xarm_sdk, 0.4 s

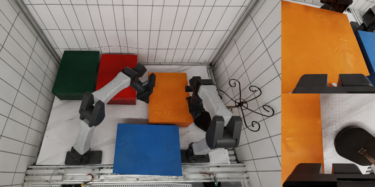R 192 -320 113, -15 -11 -98, -4 -99 12, 0. L 295 -56 117, -33 -68 -66, -94 16 31, 0. Camera -87 -1 959, 46 -2 -89, -1 -100 1
right.set_servo_cartesian([192.1, -319.7, 113.2, 173.3, 8.4, -3.0])
right.set_gripper_position(0)
left.set_servo_cartesian([294.7, -55.9, 116.6, 155.0, -43.3, -81.9])
left.set_gripper_position(0)

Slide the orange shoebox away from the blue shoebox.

right.set_servo_cartesian([200.9, -303.3, 111.0, 176.0, 3.7, -9.6])
left.set_servo_cartesian([336.3, -71.6, 109.6, 154.9, -45.9, -77.4])
